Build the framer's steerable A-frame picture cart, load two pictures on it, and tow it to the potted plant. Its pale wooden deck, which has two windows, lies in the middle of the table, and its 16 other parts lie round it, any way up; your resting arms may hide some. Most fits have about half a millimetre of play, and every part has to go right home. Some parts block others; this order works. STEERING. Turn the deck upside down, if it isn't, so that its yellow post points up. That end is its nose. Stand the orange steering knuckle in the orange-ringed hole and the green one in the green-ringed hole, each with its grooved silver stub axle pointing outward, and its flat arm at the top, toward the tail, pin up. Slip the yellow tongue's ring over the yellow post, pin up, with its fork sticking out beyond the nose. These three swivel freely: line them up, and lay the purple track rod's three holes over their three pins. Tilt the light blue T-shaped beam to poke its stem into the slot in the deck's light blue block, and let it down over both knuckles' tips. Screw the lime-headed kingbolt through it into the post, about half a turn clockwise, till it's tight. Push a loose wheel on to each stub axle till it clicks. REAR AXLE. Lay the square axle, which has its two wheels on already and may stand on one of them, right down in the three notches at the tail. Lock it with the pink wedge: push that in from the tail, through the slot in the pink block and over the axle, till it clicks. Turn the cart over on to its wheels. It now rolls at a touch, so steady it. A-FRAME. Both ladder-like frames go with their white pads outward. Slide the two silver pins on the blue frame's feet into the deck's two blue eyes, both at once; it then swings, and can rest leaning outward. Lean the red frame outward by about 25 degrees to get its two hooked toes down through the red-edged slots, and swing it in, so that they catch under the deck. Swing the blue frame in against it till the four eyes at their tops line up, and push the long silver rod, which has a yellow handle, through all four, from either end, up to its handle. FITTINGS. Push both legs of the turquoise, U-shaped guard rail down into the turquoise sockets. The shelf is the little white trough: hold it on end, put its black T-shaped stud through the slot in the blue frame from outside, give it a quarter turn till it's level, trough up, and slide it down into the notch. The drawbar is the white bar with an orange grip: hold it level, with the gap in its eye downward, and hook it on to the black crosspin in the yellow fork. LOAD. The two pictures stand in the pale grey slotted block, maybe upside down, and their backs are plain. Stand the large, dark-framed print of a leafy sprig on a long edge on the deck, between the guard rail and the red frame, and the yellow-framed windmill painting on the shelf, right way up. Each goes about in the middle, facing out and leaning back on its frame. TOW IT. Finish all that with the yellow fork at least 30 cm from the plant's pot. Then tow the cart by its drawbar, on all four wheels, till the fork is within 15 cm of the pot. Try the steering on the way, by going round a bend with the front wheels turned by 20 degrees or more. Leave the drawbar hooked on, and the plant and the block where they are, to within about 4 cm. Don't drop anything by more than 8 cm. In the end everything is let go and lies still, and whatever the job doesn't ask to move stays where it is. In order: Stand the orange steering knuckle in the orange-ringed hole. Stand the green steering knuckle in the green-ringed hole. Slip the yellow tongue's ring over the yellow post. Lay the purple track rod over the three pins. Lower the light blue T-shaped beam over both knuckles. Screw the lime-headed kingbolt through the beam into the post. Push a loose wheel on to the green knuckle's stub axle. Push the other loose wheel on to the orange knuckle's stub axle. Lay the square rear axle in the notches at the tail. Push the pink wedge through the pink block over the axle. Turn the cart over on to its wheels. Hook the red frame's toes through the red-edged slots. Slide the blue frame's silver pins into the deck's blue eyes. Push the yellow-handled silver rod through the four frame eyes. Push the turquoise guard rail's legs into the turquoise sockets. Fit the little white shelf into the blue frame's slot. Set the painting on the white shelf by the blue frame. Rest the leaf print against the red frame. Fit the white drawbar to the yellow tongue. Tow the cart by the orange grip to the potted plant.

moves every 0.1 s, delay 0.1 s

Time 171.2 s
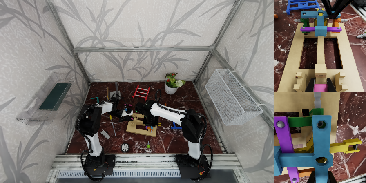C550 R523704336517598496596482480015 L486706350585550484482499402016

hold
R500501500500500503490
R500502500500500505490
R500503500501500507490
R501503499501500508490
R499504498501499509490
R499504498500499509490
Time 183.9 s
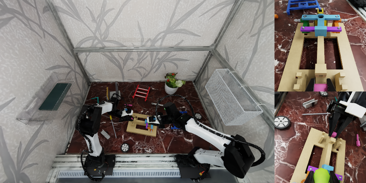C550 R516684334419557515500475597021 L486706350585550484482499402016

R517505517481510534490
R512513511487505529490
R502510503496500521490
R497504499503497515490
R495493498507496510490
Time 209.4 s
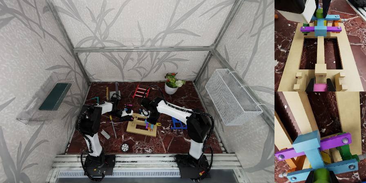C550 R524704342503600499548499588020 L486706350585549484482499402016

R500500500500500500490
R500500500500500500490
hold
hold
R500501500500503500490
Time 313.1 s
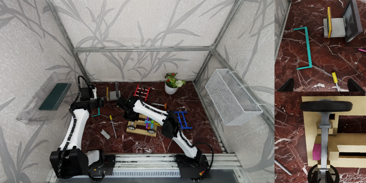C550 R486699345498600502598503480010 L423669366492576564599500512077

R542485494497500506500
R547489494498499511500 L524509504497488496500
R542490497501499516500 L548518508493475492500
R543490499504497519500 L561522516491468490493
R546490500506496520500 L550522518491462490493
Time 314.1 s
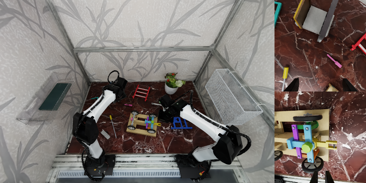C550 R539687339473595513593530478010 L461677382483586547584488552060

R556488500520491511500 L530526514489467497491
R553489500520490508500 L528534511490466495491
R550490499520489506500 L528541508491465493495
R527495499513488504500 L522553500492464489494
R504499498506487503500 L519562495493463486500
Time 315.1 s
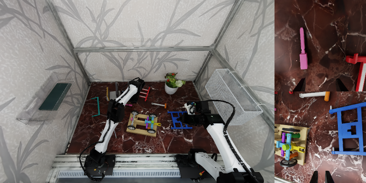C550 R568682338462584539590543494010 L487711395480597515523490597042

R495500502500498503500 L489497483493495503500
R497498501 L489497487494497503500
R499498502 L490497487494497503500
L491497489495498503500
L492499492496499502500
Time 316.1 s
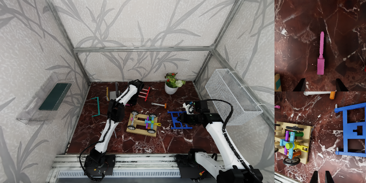C550 R566682338458583538589546497010 L484712390476597505517499599042

hold
L499506500499503497500
L497512501498505493500
L497509504500505493500
L500505510503504492500
L504502513505504493500
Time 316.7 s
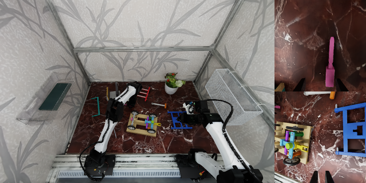C550 R566682338458583538589546497010 L481717387478598500519505598042

L506503511504504494500
L506502509504503495500
L504502508504502496500
L502503507503501497500
L503502508504501498500
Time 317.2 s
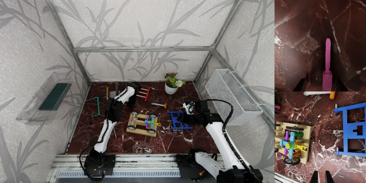C550 R566682338458583538589546497010 L481720388483598501522503598042

L502501509504501498491
L502502507503501498491
L502500507503501498489
L501500505502501499493
L501500504
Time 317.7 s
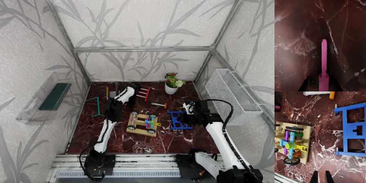C550 R566682338458583538589546497010 L481721389484599503522501598029

L501500503
L501500503
L501500503
L501500503
L501500503
L501500503
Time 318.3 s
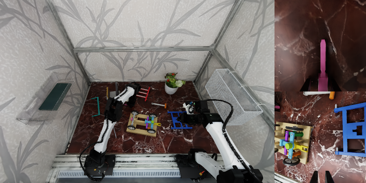C550 R567682338459583538589546497010 L481721390484599503523501597027

L501500503
L501500503
L501500503
L501500502
hold
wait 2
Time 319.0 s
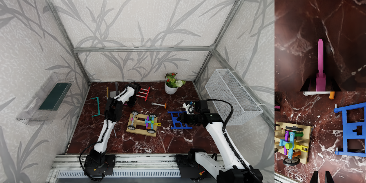C550 R567682338459583538589546497010 L481721390485599504523500597027

L500500500501500500491
L500500500500500500491
L500500500500500500484
L500500500500500500486
L499500499500500500490
L499500499500500500491
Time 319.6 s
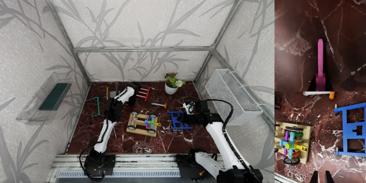C550 R567682338459583538589546497010 L482721390485599504523499597011

L499500499500500500495
L499500499500500500495
L499500499500500500495
hold
hold
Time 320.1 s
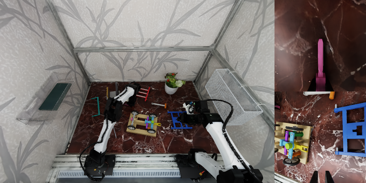C550 R567682338459583538589546497010 L482721390485599505523499597011

hold
R492500500508488500500 L500485499
R483499500516477501500 L500470498499501501490
R476501500523468501500 L505452497500510501490
R472501503527463502500 L509440495501520501490
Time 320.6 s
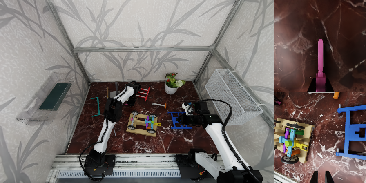C550 R565683337455581538589545508010 L482717391485599505524498597011

R472502505528463503511 L508434488501532501490
R473503506528464503511 L507428483502541502490
R473504506528465503514 L505429480503547502490
R473506505528465504508 L502433480503551502490
R473509505528465504512 L496447479502552503490
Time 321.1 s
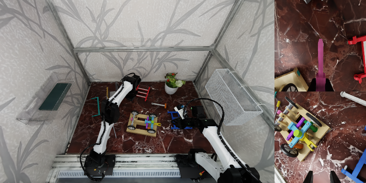C550 R555689337437569536573537557027 L482689388491598517563493577011

R474511504528465504508 L491461476499553504490
R475512504528467504515 L487475475498554504490
R476512503527468505511 L485480478500554503490
R475518503528467505510 L481486480502553501490
R474523503529465505500 L482487483505554499490
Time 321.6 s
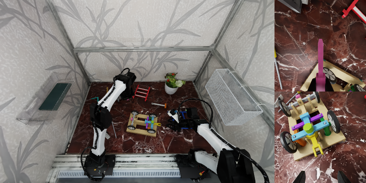C550 R549697337425560527548522585046 L475679377497599516595497531011

R480515502523474505500 L484493485506555498490
R487502502518483505500 L485498487507555497490
R493491502513491505500 L486505487507555497490
R495492501508494505500 L487509487507556497490
R496494498504496504500 L490513487508556497490
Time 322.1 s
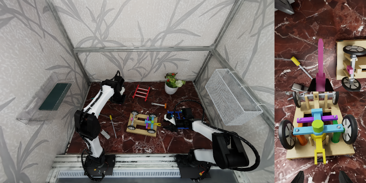C550 R544704338419555520526504596049 L463679367508599514596496471011

R496495497502497504500 L491516488508556496490
R497497497500498503500 L494519489508556496490
R498498498 L497522490508556495490
L502525490508557495490
L506526490508557495490
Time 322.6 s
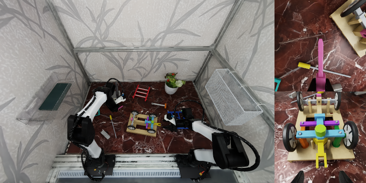C550 R543702337416551519523502597049 L454690358518598505554494416011

L512527492508556495490
L517528493508555494490
L524528496507548494490
L530529497505542495490
L534525499503529495490
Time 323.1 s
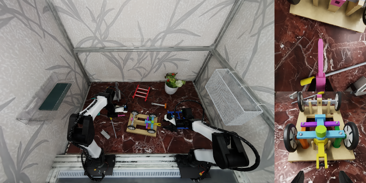C550 R543702337416551519523502597049 L456700354522598499502498400011

L533520499501517495490
L524512501501508495490
L517507502500504496490
L512506502499502496490
L511505501498502497490
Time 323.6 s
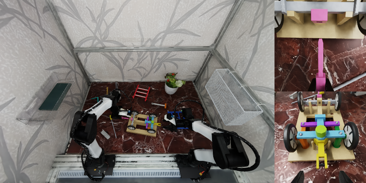C550 R543702337416551519523502597049 L463705354523597498484502401011

L511505500498502497490
L511505499497502497490
L509504500498501497490
L506501501
L503498503
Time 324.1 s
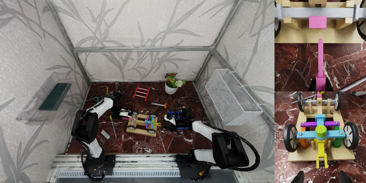C550 R543702337416551518523502597049 L465707353525597495482500402011

L502498502
L501498502
L501498502
L500498502
L500499502
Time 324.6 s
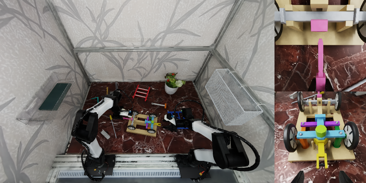C550 R543702337416551518523502597049 L466706353526597496482500402011

hold
hold
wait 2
R496504502500499500500
R491508503501498500500
R492507503
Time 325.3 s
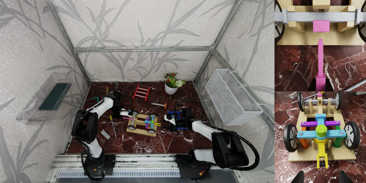C550 R542704337416551516521504598049 L466706354526597496482500402011

R492506505
R492505505
R491507504501500500500
R494507502
R495507501
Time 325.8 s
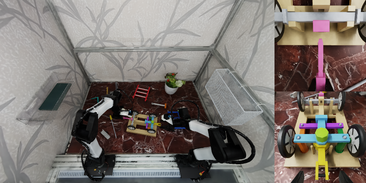C550 R538705338416551516520503598049 L466706354526597496482500402011

R495506501
R494507500
R495506500501500500491
R496506500501501500491
R498504500501501500489
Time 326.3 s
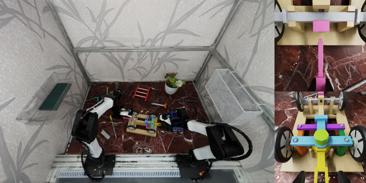C550 R536707339415551516519502598041 L466706354526597496482500402011

R499504499500501500493
R500503499
R500503499
R501503498
R501503498
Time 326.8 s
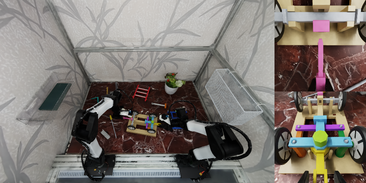C550 R536707339416551516520502598035 L466706354526597496482500402011

R501503498
R500502499
hold
hold
hold
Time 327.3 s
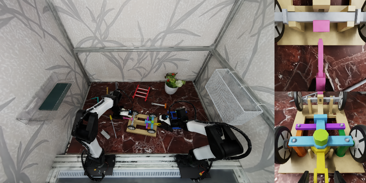C550 R536708339416551517520502598035 L466706354526597496482500402011

hold
R500501499500500500493
R500500499500500500493
R500500499500500500486
R500499500500500500486
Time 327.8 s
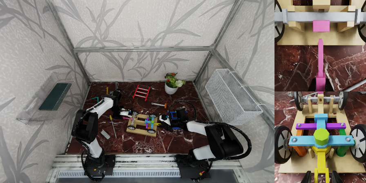C550 R536708339416551516520502598024 L466706354526597496482500402011

R500499500500500500486
R500499500500500500489
R500499500500500500489
R500500500500500500493
R500499500500500500493
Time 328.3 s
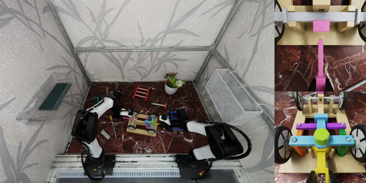C550 R536708339416551516520502598018 L466706354526597496482500402011

R500499500500500500493
R500499501
R500500501
R500499500
L501500499
L503500499
L504500499
L505500499500501500490
L504500499
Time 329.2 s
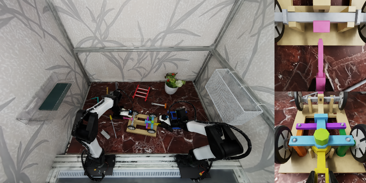C550 R536708339416551516520502598018 L466706354525597496482500402011

L503500500
hold
hold
L503500499
L504500499
L505500499
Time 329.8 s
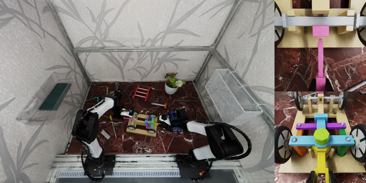C550 R536708339416551516520502598018 L467706353525597495482500402011

L505500500
L503500500
L502500501
hold
hold
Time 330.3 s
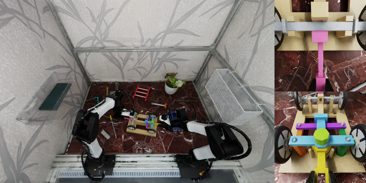C550 R536708339416551516520502598018 L468706353525597495482500402011

L503500500
L506500500
L507499500
L508499499
L508499498
L509499498
L511499498
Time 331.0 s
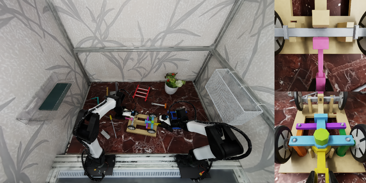C550 R536708339416551516520502598018 L470706353524597496482500402011

L511499498
L511499498
L511500498
L511500498
L511500498
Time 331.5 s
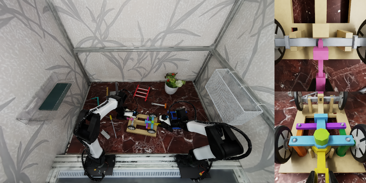C550 R536708339416551516520502598018 L473706352524597496482500402011

L512500498
L512500498
L512500498
L512500498
L512501498
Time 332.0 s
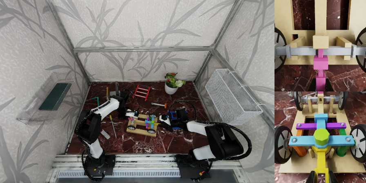C550 R536708339416551516520502598018 L476706352524597496482500402011

L512501498
L512501498
L511501498
L509501498
L509501498
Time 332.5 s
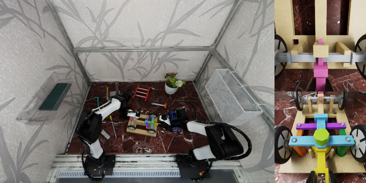C550 R536708339416551516520502598018 L478705351523597496482500402011

L509501498
L509501499
L509501499
L508501498
L508501498
L508501498
L509503497
L510504496499501497490
L510504496499501497490
L509504496499501497490
L509504496499501497490
L509504496499501497490
L509504496499501497490
L510504496499501497490
L510504496499501497490
L509504496499501497490
L517500496499502493490
L525496496499504488490
L533493495499505484490
L541489495499507479490
L548486494499508476490
L555483493498509473490
L561480491498510470490
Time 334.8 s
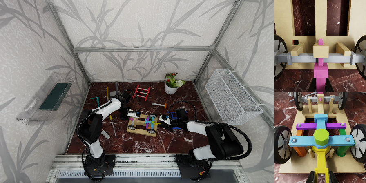C550 R536708339416551516521503598018 L479706351524597496482500402011

L564476490498511468490
L564476490498511469490
L563476490498511469490
L552481492499509474490
L544485494499507478490
L537488495499506481490
L535489496499506482490
L530490496499505484490
L526492497499504486490
L523493497499504487490
L521494497499504489490
L518495498500503490490
L515496498500503491490
L512497498500502492490
L512497499500502493490
L512497498500502493490
L512497498500502493490
L512497499500502493490
L512497498500502493490
L512497498500502493490
L512497498500502493490
L511497499500502493490
L511497499500502493490
R500500500 L506499499500501496490
R501500501500500500490 L500500500500500500490
R501500500500500500516 L500500500500500500514
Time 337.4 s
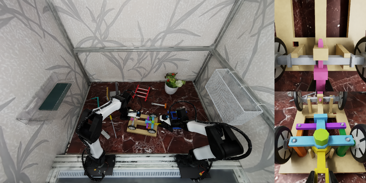C550 R536708339416551517521503598018 L480706351524597496482500402011

R501500500500500500516 L500500500500501500510
R501500500500500500512 L500500500500501500508
L495501499
R502501501 L493501500
R502501501 L492501500499499503500
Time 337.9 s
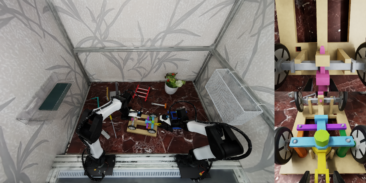C550 R536707339415551516521503598032 L482705351527596496480502402021

R502502500 L492501500
R501502499 L493501499
R509497497 L492492500
R518493496 L490482501
R525486495 L491467502
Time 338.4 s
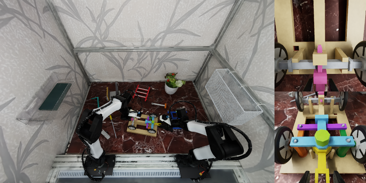C550 R538707339416551517521503598033 L481704351526596495481500402021

R526483492 L493457500501500503500
R525479488494504499500 L505443495502500506500
R524476485488509499500 L515433489502500510500
R523477485479520500500 L529451484502499514509
R522480488473529500500 L534478479500498518509
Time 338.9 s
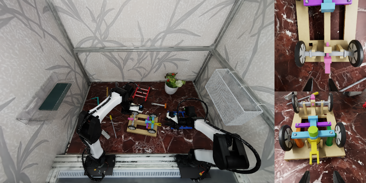C550 R548697340418551524529502596033 L486684354524597501479506402023

R522487490466536499500 L526524480496495520515
R524491494463540499500 L518548486497493520510
R526492497461543498500 L511557494500493515510
R528492498461545498500 L510561500503494511505
R529491498462546498500 L507543505504495506500
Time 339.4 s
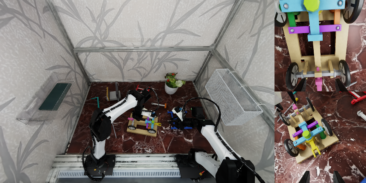C550 R554688338429561537563529572033 L499693346504600497478498403042

R530492497462547497500 L505523507505496503500
R531493496462547497500 L503506508505497500500
R531493495463547497500 L500501505504498500500
R523500494472535497500 L499501503503499501500
R516507493481523497500 L498501502
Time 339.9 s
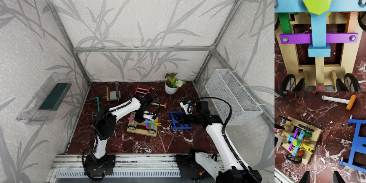C550 R564679340452578541587548511033 L501701347501600499481499402043

R510511493488513497500 L498501501
R507508496493508497500
R505506498496505497500
R505504500497503497500
R504503500498502497500
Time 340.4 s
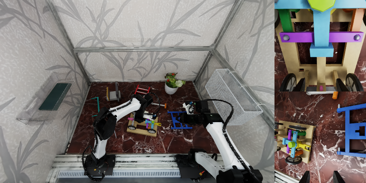C550 R566681338457582537588547498033 L500702347500600500482500402043

R503502501
hold
R500498501
R499498501
hold
